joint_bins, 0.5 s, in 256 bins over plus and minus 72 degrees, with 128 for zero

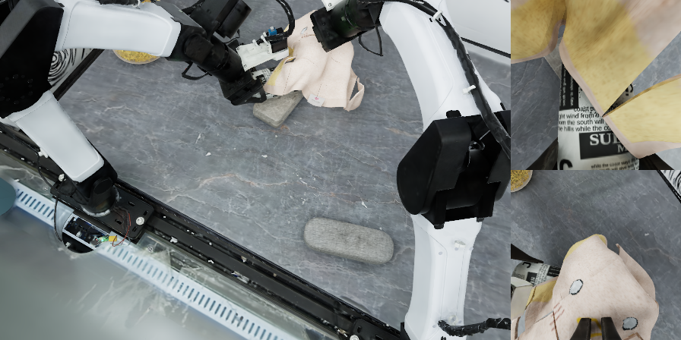R joints 36 133 134 -60 -13 -20, 434 65 178, 27 48 -84, 87 -50 0, 9. L joints -18 91 50 -18 15 22, 340 151 77, 40 -40 -82, -70 -71 0, 60. Camera -91 -71 713, 38 19 -91, 47 -88 1

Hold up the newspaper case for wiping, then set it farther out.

128 127 130 128 128 128 0 144 134 135 127 131 132 53
